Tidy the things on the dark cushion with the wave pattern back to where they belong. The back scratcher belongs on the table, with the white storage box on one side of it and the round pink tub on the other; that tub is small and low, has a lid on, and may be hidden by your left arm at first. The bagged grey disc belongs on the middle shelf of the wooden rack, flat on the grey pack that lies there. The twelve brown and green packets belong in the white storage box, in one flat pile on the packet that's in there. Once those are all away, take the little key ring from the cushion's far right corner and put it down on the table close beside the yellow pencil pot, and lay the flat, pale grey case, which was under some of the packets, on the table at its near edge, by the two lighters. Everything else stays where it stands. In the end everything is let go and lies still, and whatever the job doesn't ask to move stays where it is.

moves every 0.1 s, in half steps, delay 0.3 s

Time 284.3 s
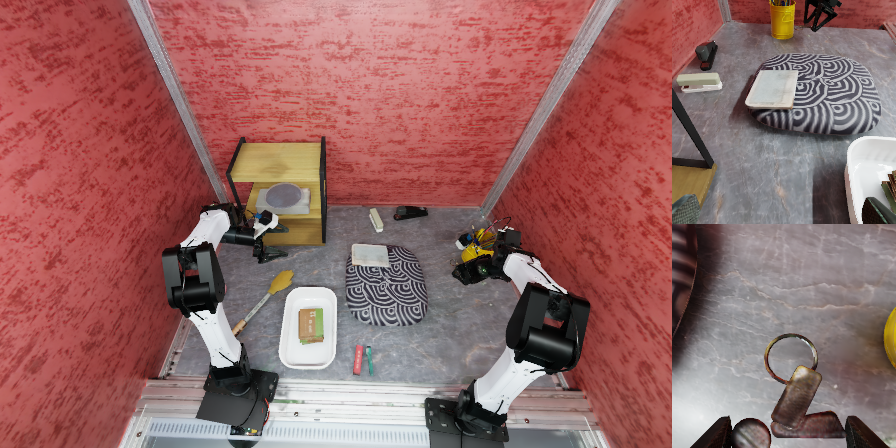C550 R605704368478588543591502542059 L461672376593536509509500400087

R519538490
R517532493
R520526496
R521526495
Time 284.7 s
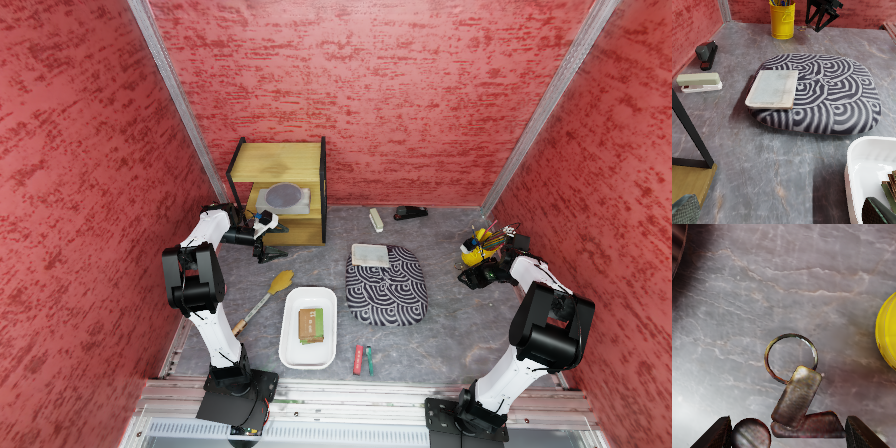C550 R609706366477587542588500547059 L461672376593536509509501400087

R521528495
R519528493
R515522495
R512518495
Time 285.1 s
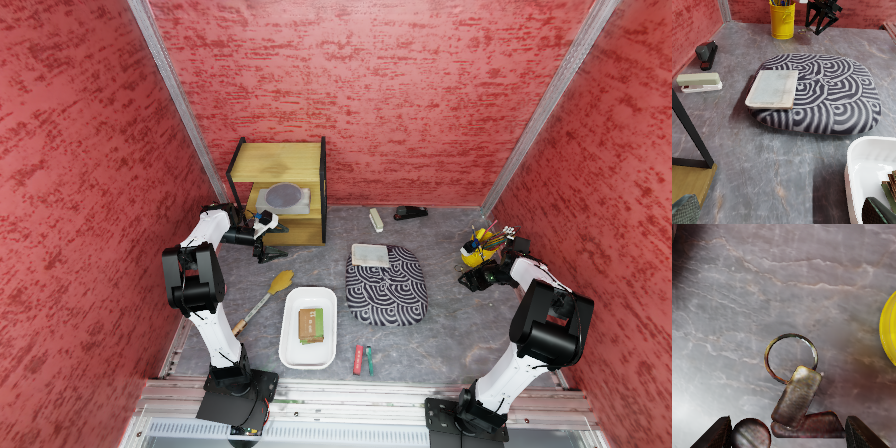C550 R611709366476587542588500548059 L461672376593536509509501400087

R510514495
R511514494
R509514492
R509514492
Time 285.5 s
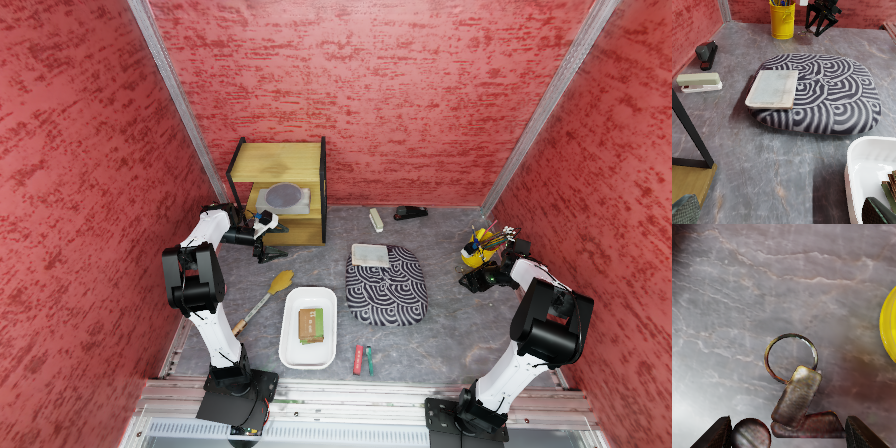C550 R612710366476587543587500548059 L461672376593536509509501400087

R508512494
R505506497
R503502500
hold
